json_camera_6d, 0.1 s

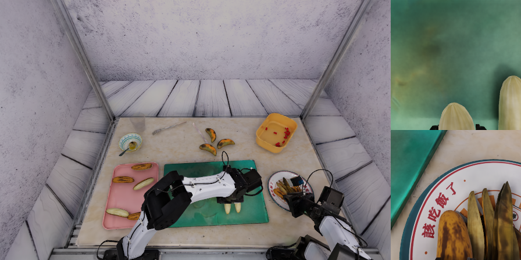R 389 280 859, -28 -9 95, 93 -28 25, 15. L 132 283 866, -1 42 91, 100 -2 2, 24. Camera 888, -1 -66 -75
{"right": {"position": [0.389, 0.280, 0.859], "rotation": [-0.249, -0.955, -0.161, 0.926, -0.284, 0.250], "gripper": 0.015}, "left": {"position": [0.132, 0.283, 0.866], "rotation": [-0.028, -0.906, 0.423, 1.000, -0.019, 0.025], "gripper": 0.024}}

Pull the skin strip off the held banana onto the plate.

{"right": {"position": [0.380, 0.283, 0.858], "rotation": [-0.264, -0.944, -0.199, 0.908, -0.313, 0.277], "gripper": 0.014}, "left": {"position": [0.132, 0.292, 0.886], "rotation": [-0.054, -0.913, 0.405, 0.998, -0.040, 0.041], "gripper": 0.023}}
